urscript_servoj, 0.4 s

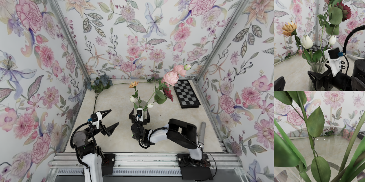R joints 73 118 55 58 79 5, 283 37 165, 99 -13 0, -13 -99 0, 95. L joints 23 16 10 33 77 -26, 171 199 285, 57 -82 10, -82 -57 1, 95. Camera -128 62 882, 64 0 -77, 0 -100 0
servoj([1.2678, 2.0661, 0.9627, 1.0072, 1.3860, 0.0861]) # right
rq_move(0) # right
servoj([0.3999, 0.2838, 0.1663, 0.5684, 1.3363, -0.4515]) # left
rq_move(0) # left

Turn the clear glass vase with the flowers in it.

servoj([1.2687, 2.0785, 0.9595, 1.0620, 1.3860, 0.0527]) # right
rq_move(64) # right
